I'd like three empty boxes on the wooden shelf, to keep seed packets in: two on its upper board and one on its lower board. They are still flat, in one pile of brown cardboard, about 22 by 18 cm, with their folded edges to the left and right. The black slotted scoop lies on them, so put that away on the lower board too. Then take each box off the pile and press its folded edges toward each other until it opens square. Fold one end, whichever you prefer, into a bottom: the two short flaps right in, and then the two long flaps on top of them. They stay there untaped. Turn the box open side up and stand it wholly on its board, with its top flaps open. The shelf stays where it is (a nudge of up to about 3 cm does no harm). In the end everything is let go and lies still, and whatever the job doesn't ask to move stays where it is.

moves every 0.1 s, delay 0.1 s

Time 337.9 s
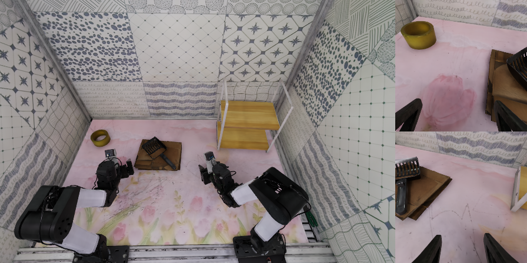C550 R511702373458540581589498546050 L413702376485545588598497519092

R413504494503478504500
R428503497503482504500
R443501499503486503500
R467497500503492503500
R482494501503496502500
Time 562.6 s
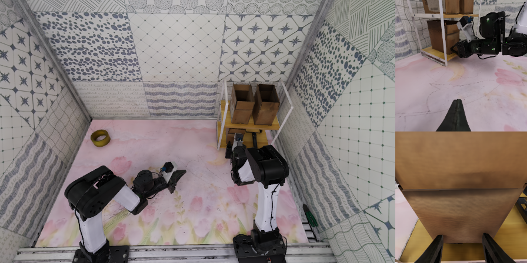C550 R556704409506525597600500494047 L493692358583511554555501416000

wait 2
R500497491502501501500
R499494482504501501500
R499495466504501501513
R500493455504502501513
R498489455504501501518
R497483461505501502511
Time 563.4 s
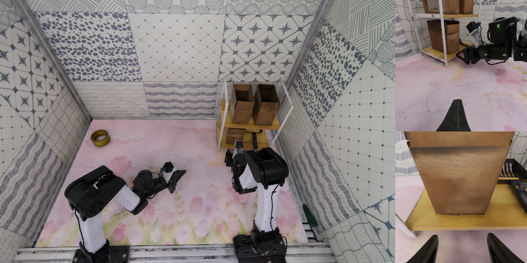C550 R556709398505529596600498495061 L493692358583511554555501416000

R499480478506501502506
R501482489506502502500
R502484497506502503500
R502486497505502502500
R501488497504502502500
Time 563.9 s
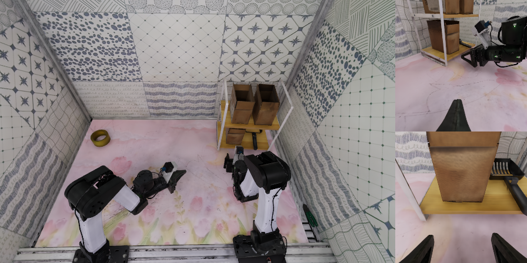C550 R555707391504528596600498496069 L493692358583511554555501416000

R502489496504502502500
R501490497504502502500
R500492499503501502500
R500496500
hold
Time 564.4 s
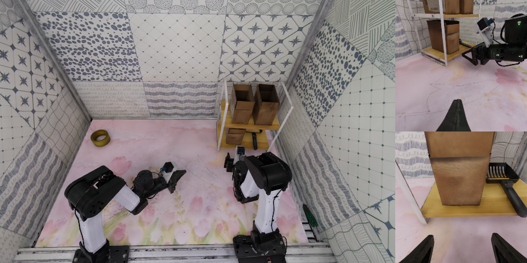C550 R556704390505524597600500494069 L493692358583511554555501416000

hold
hold
hold
hold
hold
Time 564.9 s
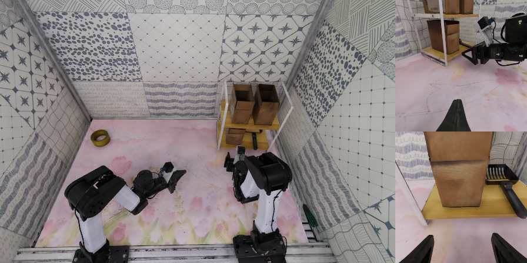C550 R556704391505524597600501494069 L493692358583511554555501416000

hold
hold
hold
hold
hold
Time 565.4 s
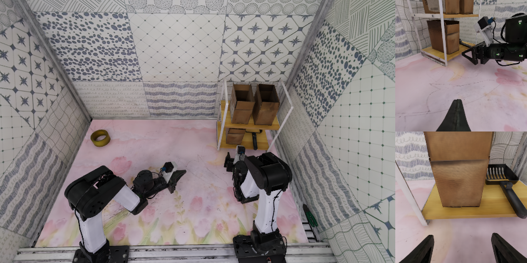C550 R556704390505524597600501494069 L493692358583511554555501416000

hold
hold
hold
hold
hold
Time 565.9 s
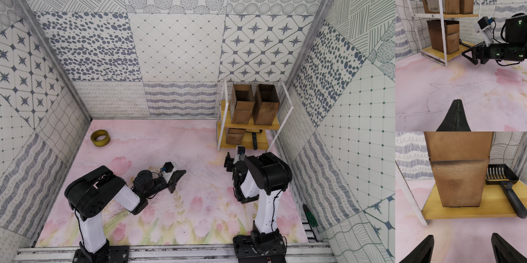C550 R556704390505524597600501494069 L493692358583511554555501416000

done
